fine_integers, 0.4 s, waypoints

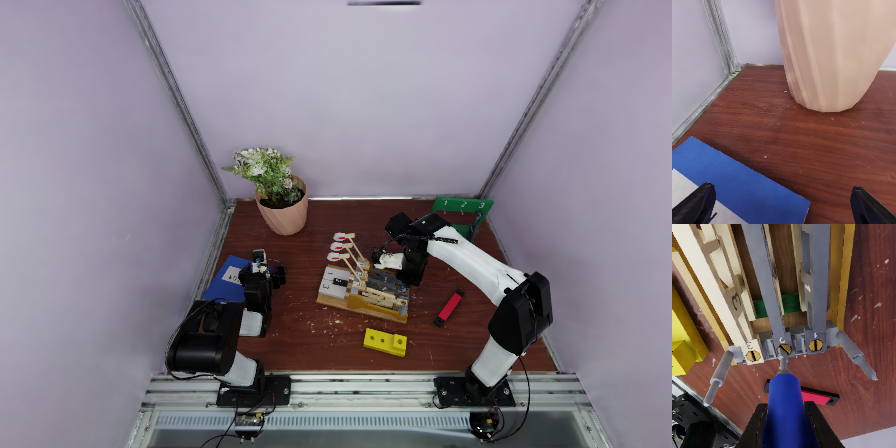R 267 -140 152, 1 -5 -100, 92 -40 3, 23. L 358 325 95, 94 19 -28, 17 -98 -8, 86. Camera -123 67 884, 64 1 -77, 0 -100 -1
26692,-14011,15182,25917,16953,-225,2279,35826,32547,9497,-23794,-1274,-17763,8620

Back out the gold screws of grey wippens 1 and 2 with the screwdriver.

26814,-13782,14755,25990,16742,-470,1169,35834,32548,9514,-23791,-1281,-17772,8620
